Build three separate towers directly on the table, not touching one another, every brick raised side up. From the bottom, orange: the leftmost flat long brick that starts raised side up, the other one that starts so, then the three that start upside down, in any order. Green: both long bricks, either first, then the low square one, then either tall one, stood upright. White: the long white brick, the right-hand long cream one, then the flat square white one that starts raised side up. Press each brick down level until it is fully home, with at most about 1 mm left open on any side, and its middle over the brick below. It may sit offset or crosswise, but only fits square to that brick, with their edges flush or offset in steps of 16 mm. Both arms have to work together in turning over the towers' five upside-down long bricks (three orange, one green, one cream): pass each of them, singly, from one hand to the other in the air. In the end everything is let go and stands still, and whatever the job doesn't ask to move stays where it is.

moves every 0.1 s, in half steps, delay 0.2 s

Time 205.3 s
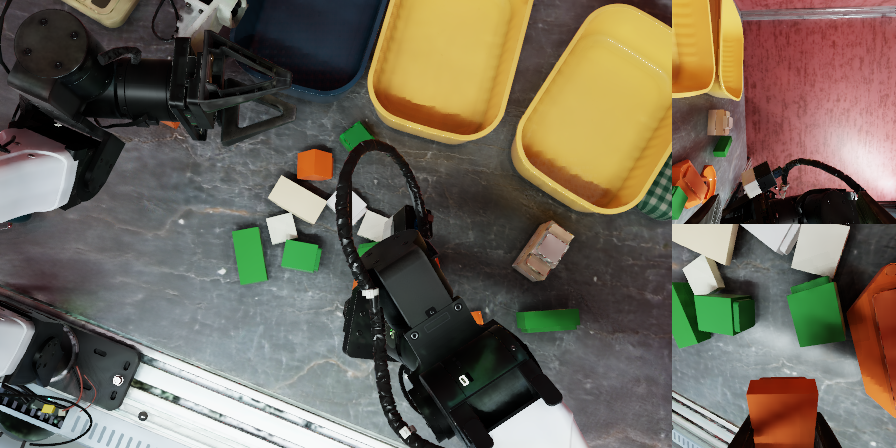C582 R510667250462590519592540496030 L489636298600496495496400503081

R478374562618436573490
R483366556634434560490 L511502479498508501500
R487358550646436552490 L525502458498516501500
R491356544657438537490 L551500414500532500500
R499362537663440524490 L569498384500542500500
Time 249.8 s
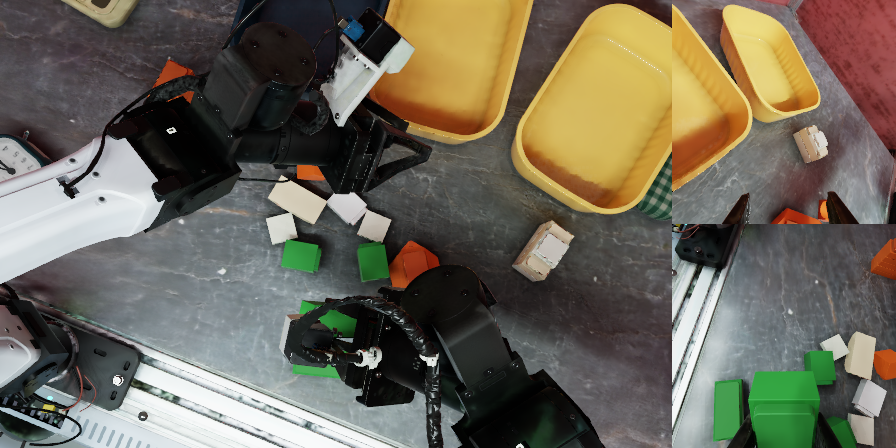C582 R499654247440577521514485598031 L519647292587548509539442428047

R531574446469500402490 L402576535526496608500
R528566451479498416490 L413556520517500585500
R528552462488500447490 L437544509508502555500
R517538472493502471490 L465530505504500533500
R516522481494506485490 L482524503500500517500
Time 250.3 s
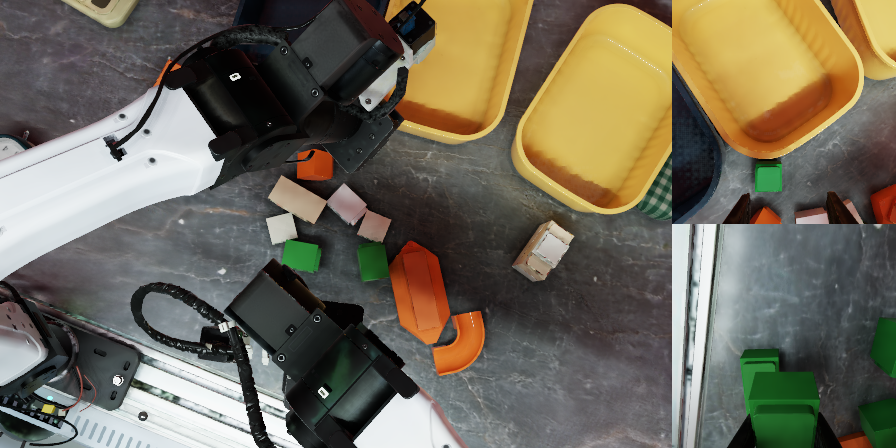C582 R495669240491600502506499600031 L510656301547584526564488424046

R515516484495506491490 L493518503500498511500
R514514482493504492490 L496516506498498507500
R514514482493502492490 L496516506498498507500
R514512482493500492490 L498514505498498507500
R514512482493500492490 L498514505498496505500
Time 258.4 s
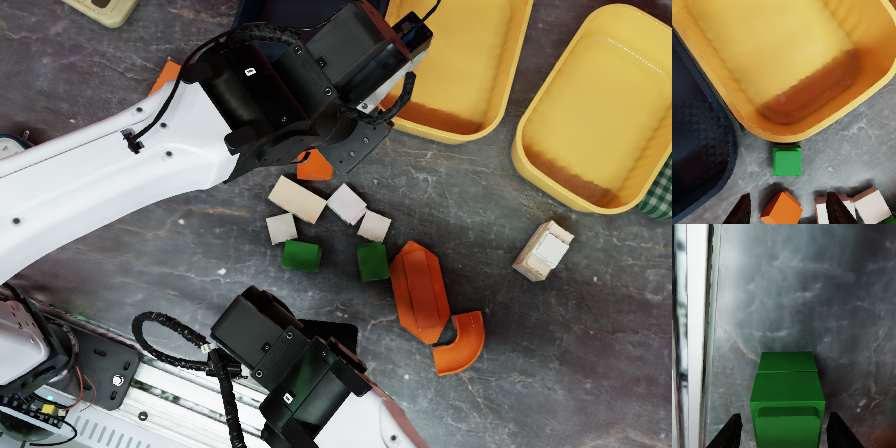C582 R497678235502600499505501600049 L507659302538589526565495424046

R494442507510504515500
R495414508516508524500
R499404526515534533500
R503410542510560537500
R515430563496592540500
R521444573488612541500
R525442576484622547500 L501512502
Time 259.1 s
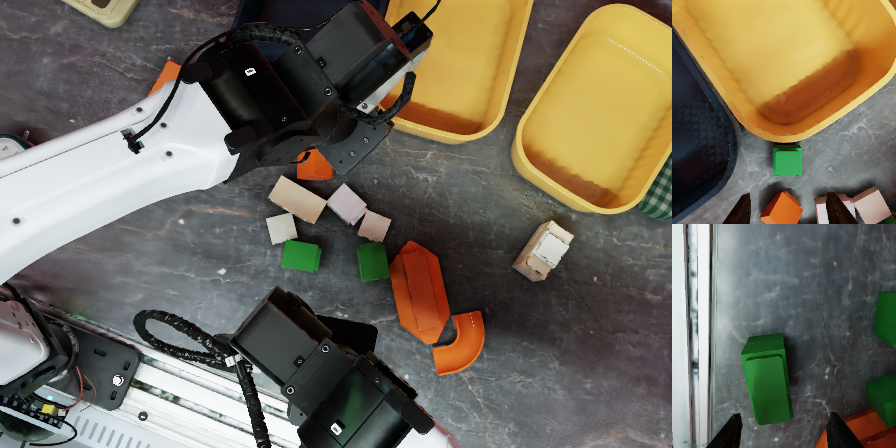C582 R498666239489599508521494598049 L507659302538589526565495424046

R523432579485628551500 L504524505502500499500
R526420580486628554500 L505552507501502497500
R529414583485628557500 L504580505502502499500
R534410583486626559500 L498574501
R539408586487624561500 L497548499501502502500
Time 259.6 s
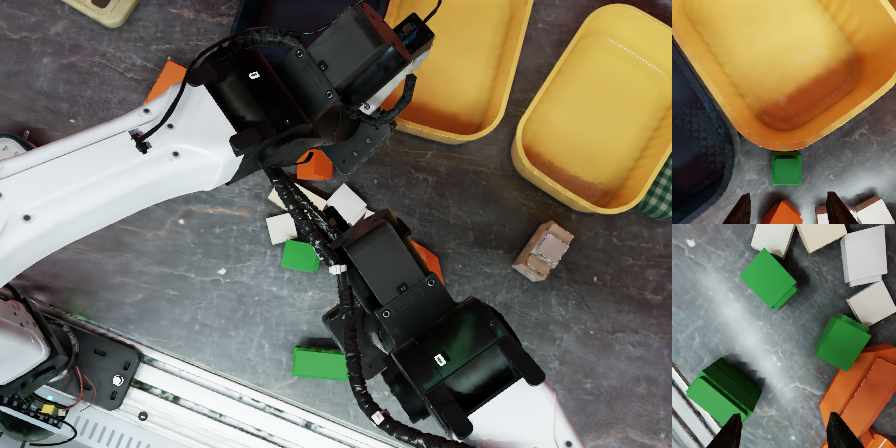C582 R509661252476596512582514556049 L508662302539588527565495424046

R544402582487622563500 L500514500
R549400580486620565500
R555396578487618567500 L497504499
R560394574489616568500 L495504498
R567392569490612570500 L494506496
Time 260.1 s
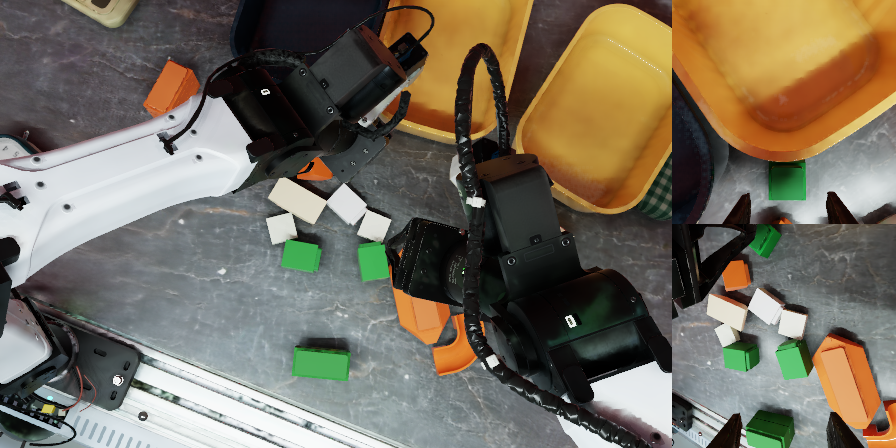C582 R523652265463589526589542481049 L508670302538588527565495424046

R571390563491610572500 L494504496
R573388558493602571500 L495502498
R571390552494596569500
R552404540500574556500
R535416530503554542500
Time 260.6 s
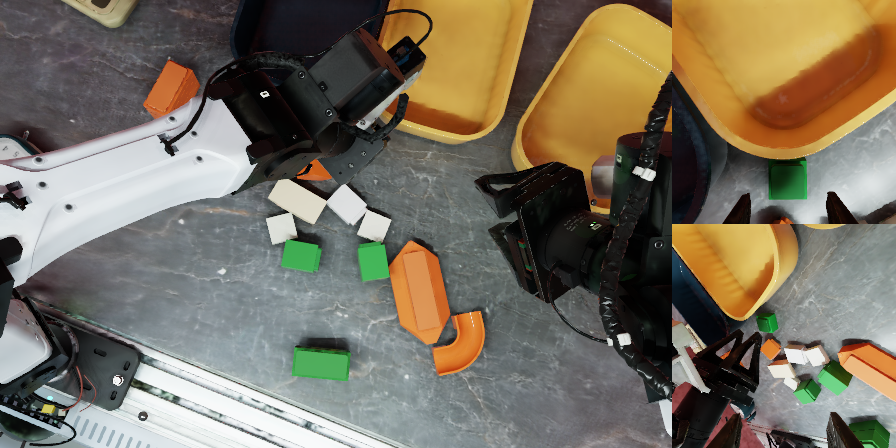C582 R539642275459579545534559427049 L507671302538589527564496423046

R516432520506532528500 L500496500
R506440515509518518500 L500496500
R501444515512510510500 L500496500
R501446515515506507500 L500496500
R501446515517504504500 L500496500
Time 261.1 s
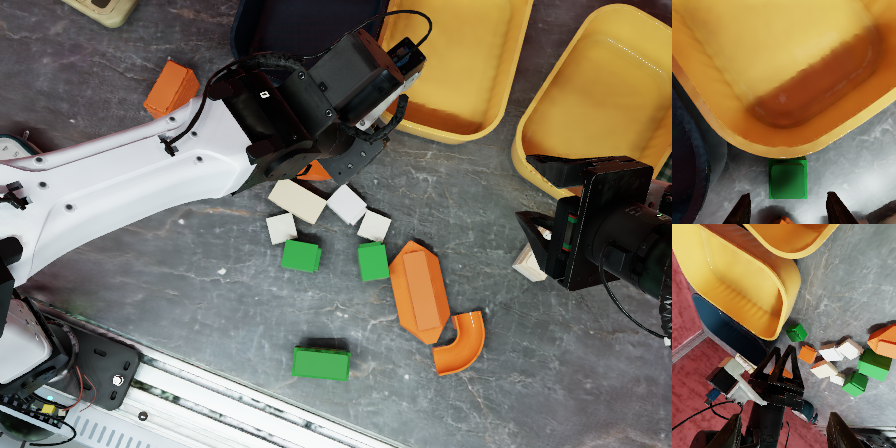C582 R545638277459574552500558418049 L507671302538589526564496423046

R501446515517502504500 L500496500
R502452512514502503500 L500496500
R502468510510502503500 L501494502
R501490504 L503494501
L501496502
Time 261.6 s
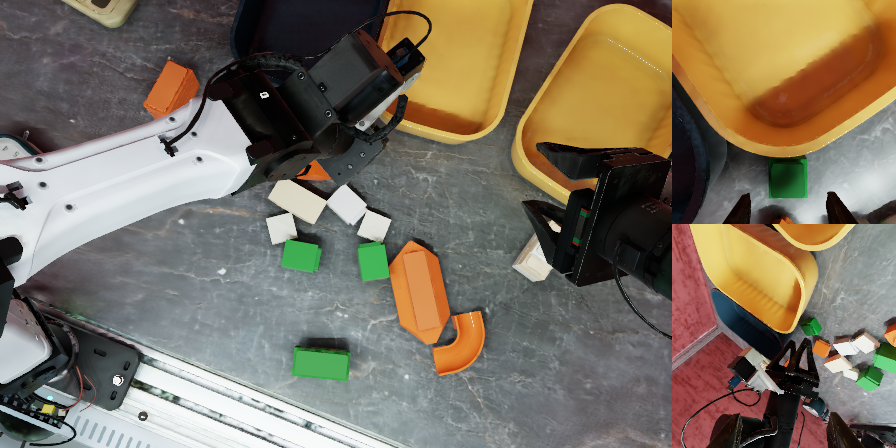C582 R545632279458571557498562421049 L507671302537589526564496423046

R500504500
R500504500
R500506500
R500504500
R500504500
R500504500
R500504500
R500504500
R500504500
R500504500 L503504501498500501500
R500504500 L503510501497500503500
R500504500 L503534503494500507500
R500504500 L503558503490498512500
R500504500 L503574501489498515500
R500504500 L500582500487498518500
R500504500 L497560499490500514500
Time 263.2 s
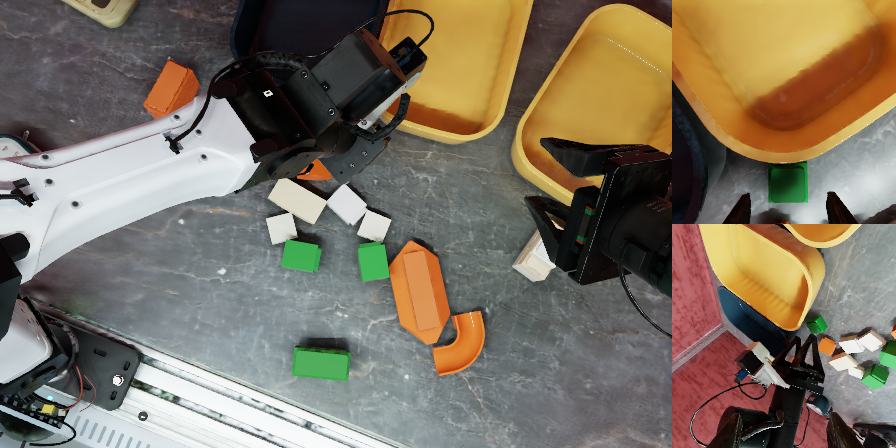C582 R545630279458569559497563423049 L507672302537589526564496423046

L501536502493500509500
L503522501495500504500
L500520500495498504500
L497524497496498506500
L497524497496500506500
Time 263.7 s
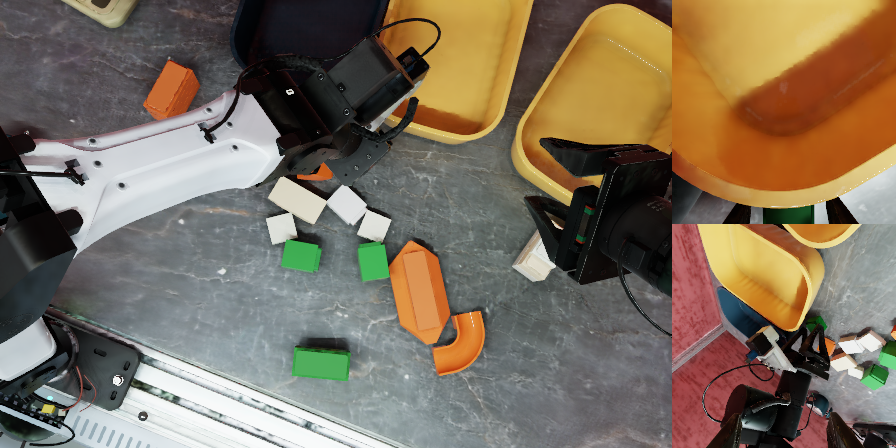C582 R545630279458569558497563422049 L508679302532592523564496423046

L497524497496500506500
L497522497496500506500
L497514499
L500504500
L500500500
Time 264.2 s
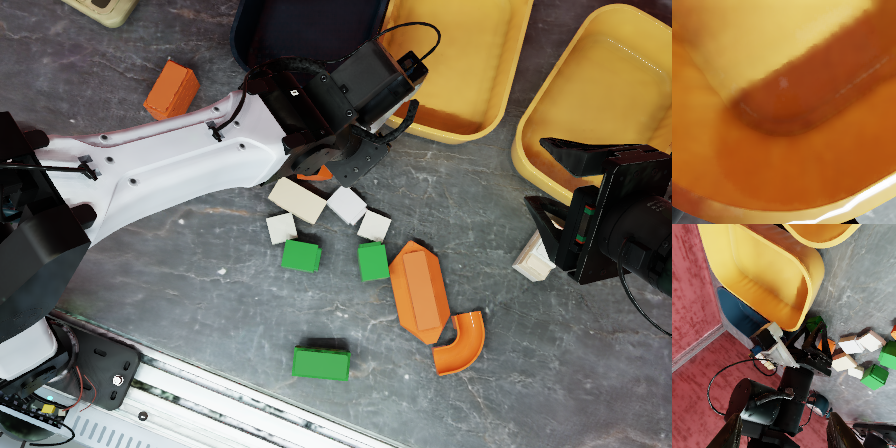C582 R545630279458569558497563422049 L507682302530593521564497423046

hold
L497502497
L497502497
L497502499498500501460
L497502499500500500460
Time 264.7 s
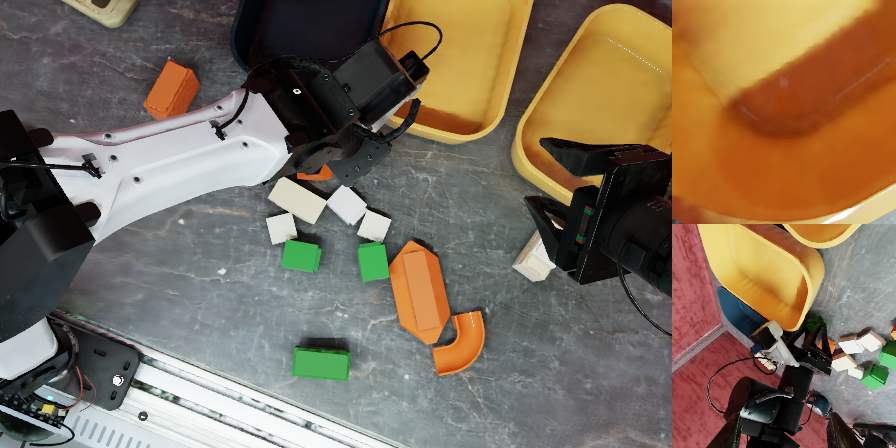C582 R545630279458569558497563422049 L507682302530593521564497423046

L499502498500500500470
L500502500500500500470
L500500500500500500470
hold
hold
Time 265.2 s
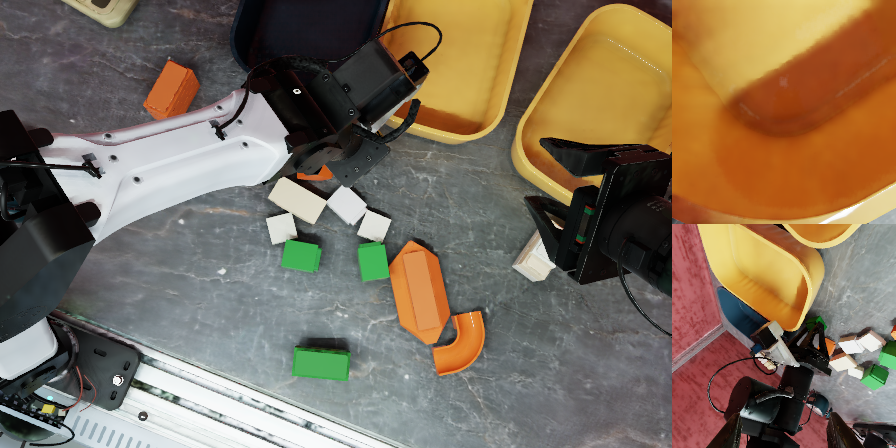C582 R545630279458569558497563422049 L507682302530593521564497423031

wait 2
L500492500501500497490
L500484500
L499454498507500491490
L500426496511500485490
L506412459511512483490
L514408424508524486490
L512432369502540495490
L511456325497554503490
L492474304495564510490
L479476309495566510490
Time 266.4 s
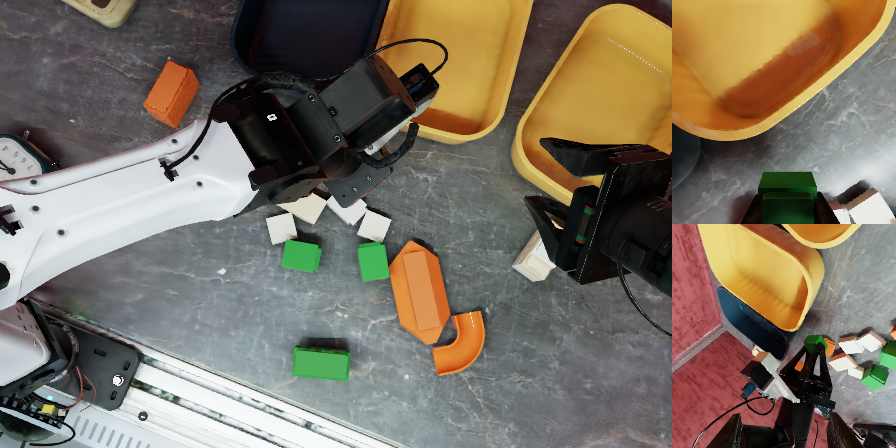C582 R545631279458569558497563422049 L509669291539590522555496417031

L460476321497564510490
L449478327499564509490
L440488343499562509490
L435496358500558506490
L449510400500542504490
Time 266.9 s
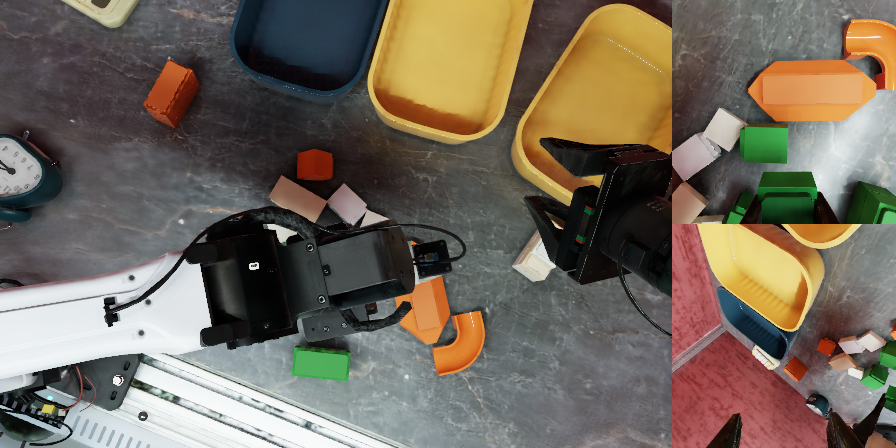C582 R545631279458569558497563422049 L506665254538592503517496401031

L467516431500528500490
L486516463501514497490
L494514479500508496490
L499504487500506494490
L503498490500504494490
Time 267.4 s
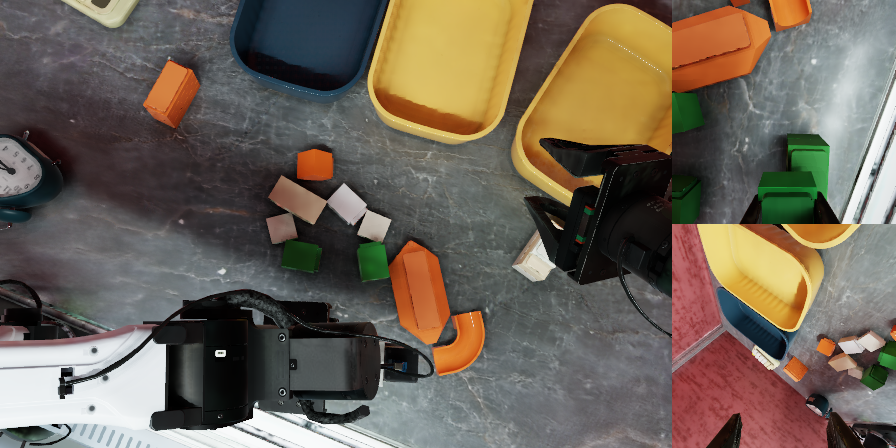C582 R545631279458569558497563422049 L498668238534594495495496400031

L501494491500504494490
L501494491500504496490
L499494492500504496490
L499494492500504496490
L499494492500504496490
L500494494
L501494497
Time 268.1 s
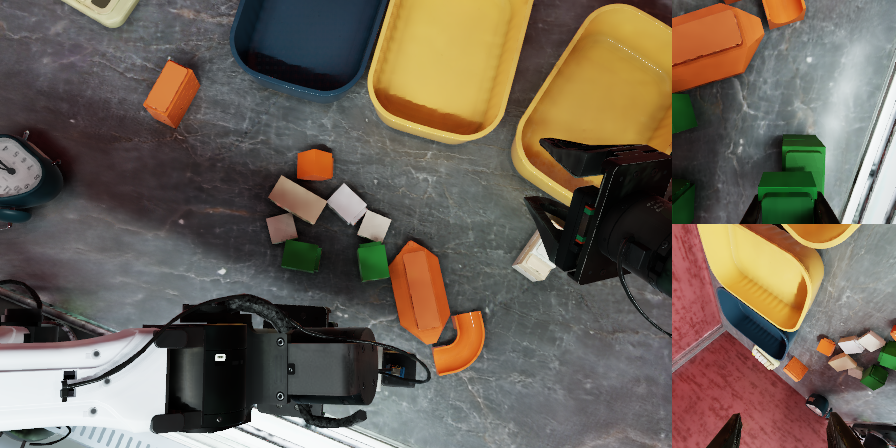C582 R545631279458569558497563422049 L498669237534594494494496400031

L504494499
L502498499
hold
hold
hold
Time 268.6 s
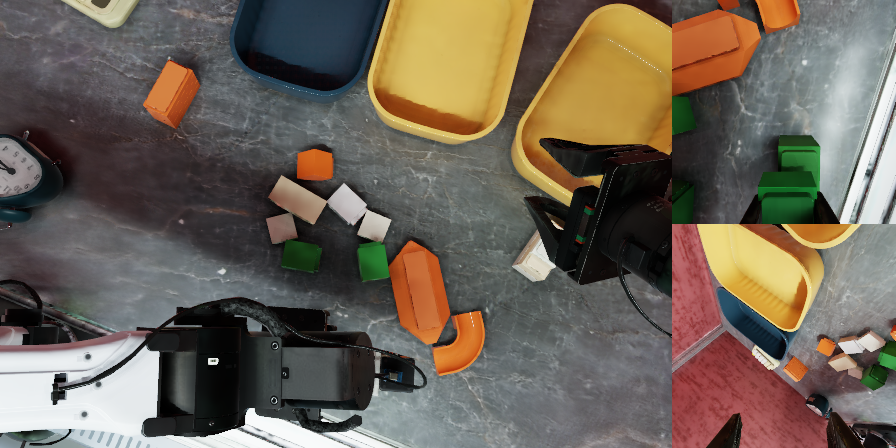C582 R545631279458569558497563422049 L498669236536593494493496400031

L496500495
L495500491502502499490
L492502490
L492504490
L496508495
L498510501
L501510504
L502510506
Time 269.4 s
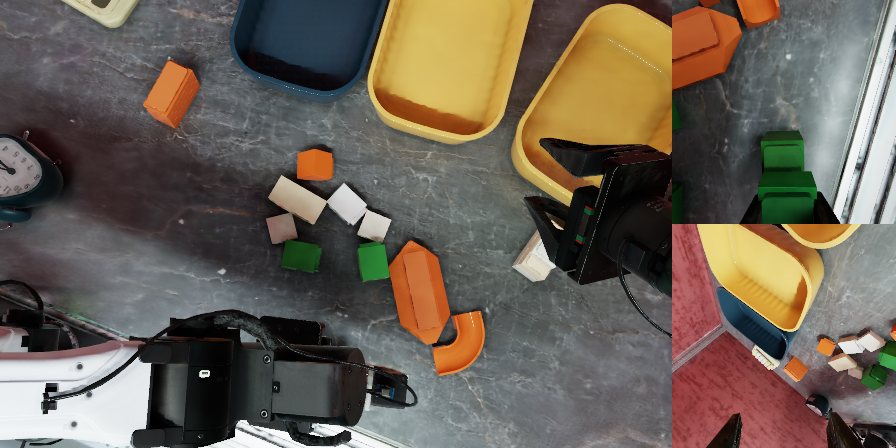C582 R545631279458569558497563422049 L497669233536593493489496401031

L502506506
L502506506
L502504506
L502504506
L500504504
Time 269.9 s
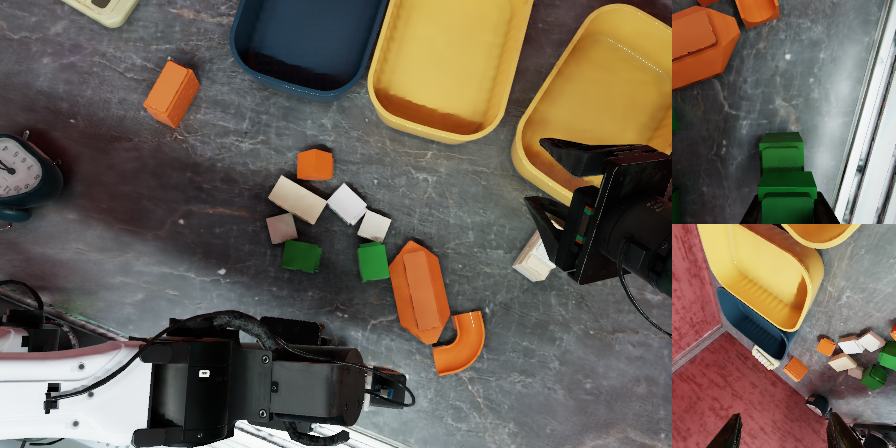C582 R545631279458569558497563422049 L497670233536593493489496401031

L500504504
L500504504
L499504503
L501504502
L501504502
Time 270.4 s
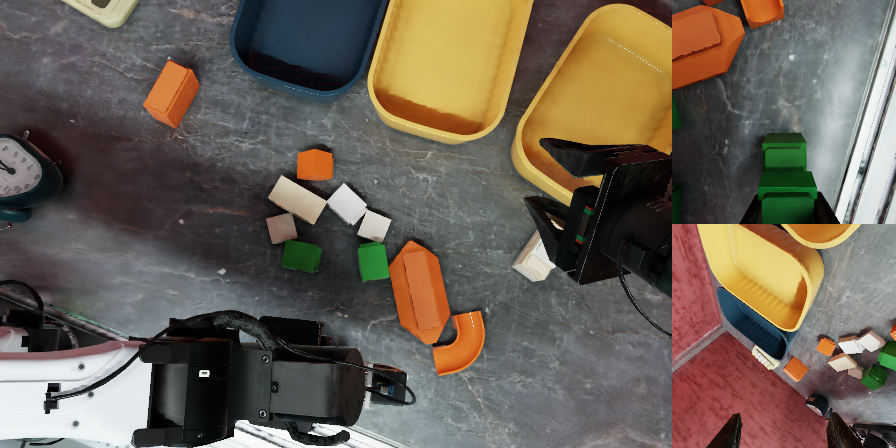C582 R545631279458569558497563422049 L497670234537593494491497400031

L500504500
hold
hold
hold
L500496500
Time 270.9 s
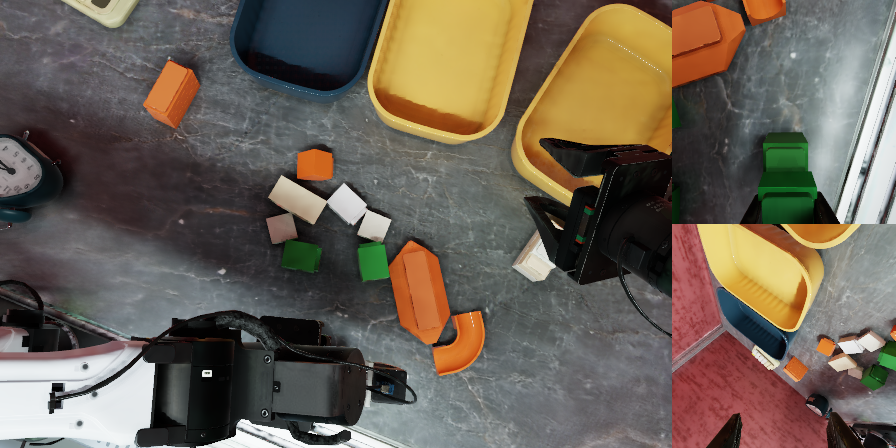C582 R545631279458570558497563422049 L497671234536593494492497400031

L500492500
L500490504
L502486510
L501486513
L503486514
L503486507
L504486499
L503488492
L504490488
L503492492
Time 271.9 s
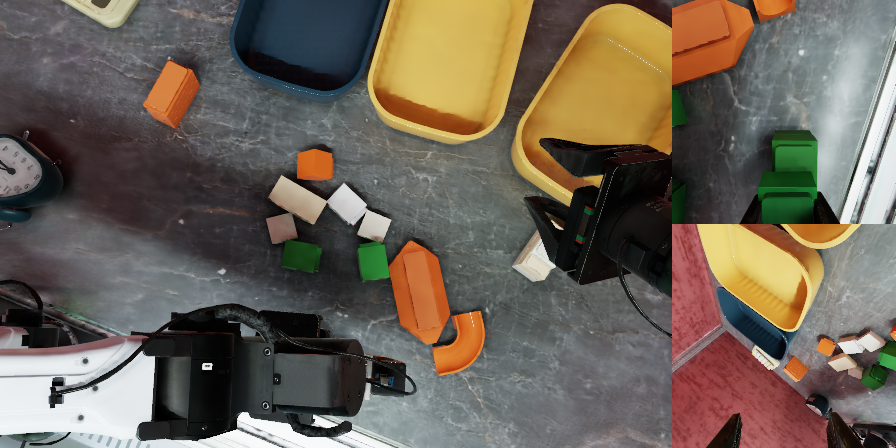C582 R545631279458570558497563422049 L496671235536593495493497400031

L503496492
L504498494
L504500494
L504500494
L502500495
L500500496
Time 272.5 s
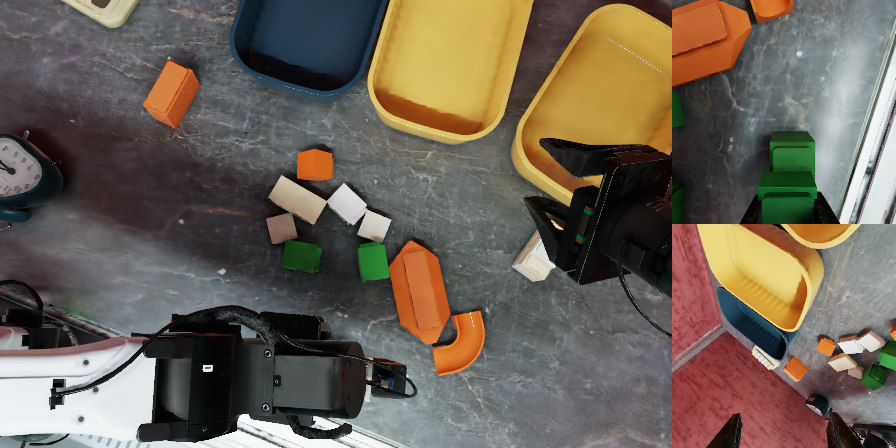C582 R545631279458570558497563422049 L497671235536593495492497400031

L500500496
L500500496
L500500496
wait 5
L499500498
L499500498
L499500498
L499502498
L499504498
L500508500
